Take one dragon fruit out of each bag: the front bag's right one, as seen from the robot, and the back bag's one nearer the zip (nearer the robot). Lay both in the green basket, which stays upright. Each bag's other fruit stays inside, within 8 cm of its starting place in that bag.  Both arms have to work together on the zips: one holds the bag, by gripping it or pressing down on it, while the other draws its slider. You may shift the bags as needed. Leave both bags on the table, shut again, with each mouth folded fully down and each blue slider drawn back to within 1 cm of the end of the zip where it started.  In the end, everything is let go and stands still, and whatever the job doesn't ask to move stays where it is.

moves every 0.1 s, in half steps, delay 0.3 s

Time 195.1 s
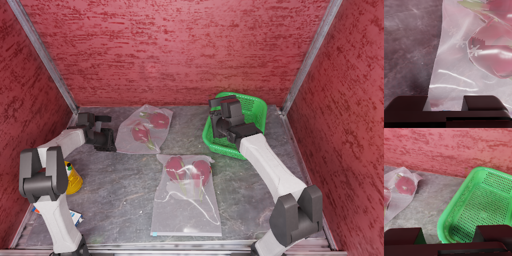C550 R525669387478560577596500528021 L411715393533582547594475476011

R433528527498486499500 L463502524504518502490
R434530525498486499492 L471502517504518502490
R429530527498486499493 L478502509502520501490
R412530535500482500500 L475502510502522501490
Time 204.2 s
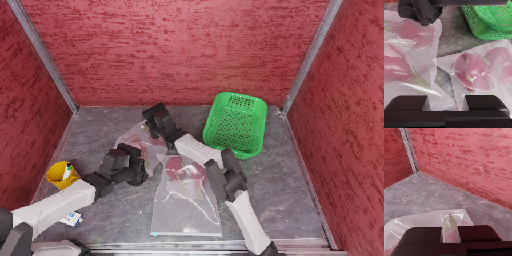C550 R455694409441538571577501563000 L456702353550563559585478453011

R497500514496504496500 L492496512502486501490
R495474515 L486492520504480502490
R496458513501502498500 L486492520504482502490
R494448513 L486488524506484501490
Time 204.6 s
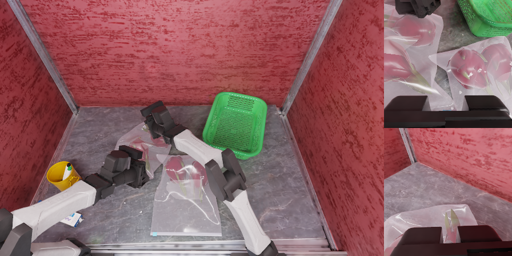C550 R456694408445549568578501563000 L458703351551564558584476452011

R500466482503486499500 L486488524508486502490
R504492451500472496500 L484488523508486502490
R508500448498472495500 L484488523508486502490
R506476438501466498500 L486488524508486502490
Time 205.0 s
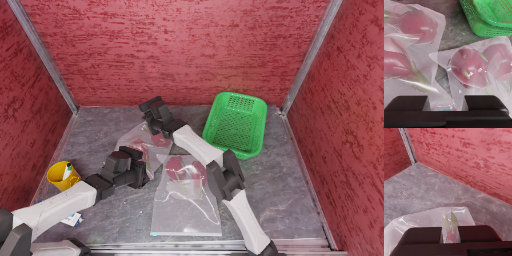C550 R456689408446551567578501563000 L458703350550565558585476454011

R508462426502460501500 L486490524507488504490
R505460440504466502500 L488490521505490503490
R501466436504460502500 L490490520505492503490
R500478427503456499500 L495490515506496501490
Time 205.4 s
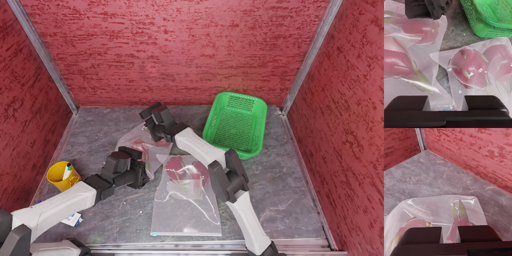C550 R458694399441558556569501572000 L458703350549565558586475455011

R490502430503466499500 L498490513
R477520442505478503500 L502490510
R472518457506486505500 L501492507
R467514472503490504500 L502492505
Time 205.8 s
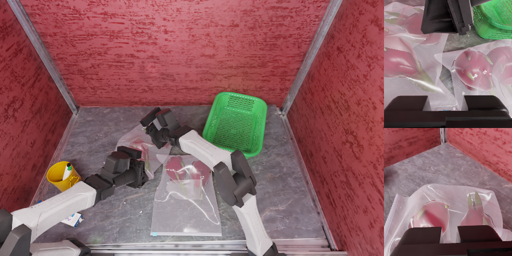C550 R459695389433560543555502583000 L456703351546565561588477458011

R462500495504494504500 L502492505
R459500515506496505500 L502492505
R449512522506496505500 L502492505
R446502520504498504500 L504494502
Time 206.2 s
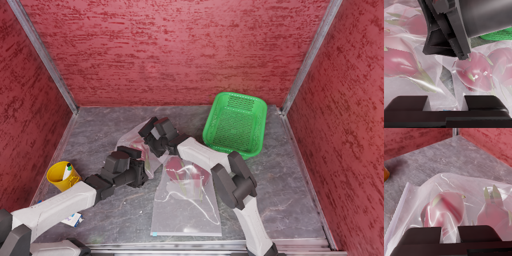C550 R457701383431561538550502587000 L456703352546564561588477458011

R447488516 L504494500
R450468516 L509496495498506499490
R451456518 L512496495499506497490
R462448519 L512496493499506497490
